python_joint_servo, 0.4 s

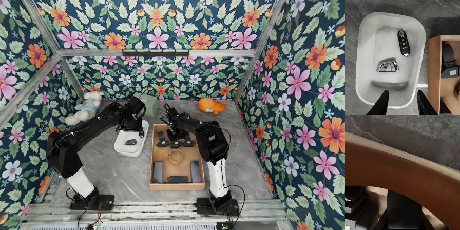R joints 31 118 83 -44 -3 10, 363 -85 24, 13 13 -98, 36 -93 -8, 35. L joints -33 98 87 -63 -10 -31, 335 129 164, 33 0 -94, 1 -100 1, 42. Camera -157 -83 882, 64 1 -77, 3 -100 1
right.servo_j([0.534, 2.052, 1.447, -0.770, -0.047, 0.173])
right.gripper.move(0.035)
left.servo_j([-0.570, 1.703, 1.517, -1.093, -0.172, -0.547])
left.gripper.move(0.042)

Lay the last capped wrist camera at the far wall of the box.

right.servo_j([0.533, 2.055, 1.443, -0.761, -0.047, 0.173])
right.gripper.move(0.045)
left.gripper.move(0.041)
